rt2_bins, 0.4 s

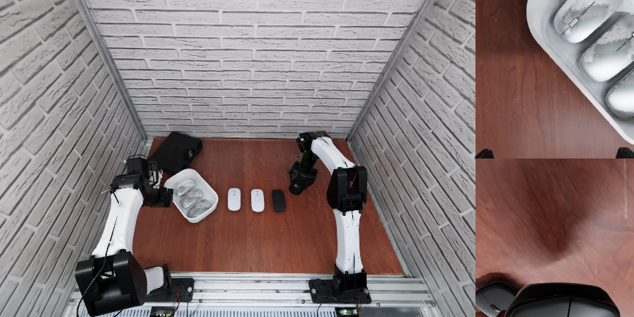R 406 -222 69, -22 11 -97, -53 -85 2, 61. L 271 351 152, 33 0 -94, 0 -100 0, 87. Camera -118 60 881, 63 -1 -77, 0 -100 1

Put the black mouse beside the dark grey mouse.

0 110 122 119 131 136 185 104 128 128 128 128 128 128 15
